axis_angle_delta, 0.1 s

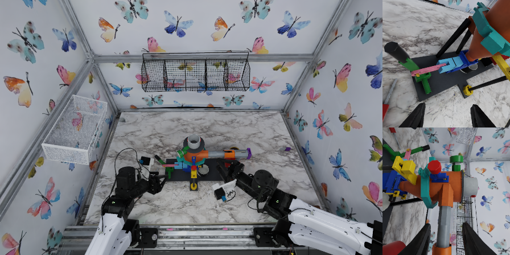R 219 -53 238, 69 72 -13, 12 6 99, 46. L 219 194 136, 64 -59 -49, -43 -80 42, 58. Camera -114 60 881, 63 0 -77, -1 -100 0

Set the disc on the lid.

right rotation: -0.98 0.16 0.10 0.1; gripper: 4.6
left position: -0.9 1.8 -2.9; rotation: -0.05 0.78 0.62 16.1; gripper: 5.8
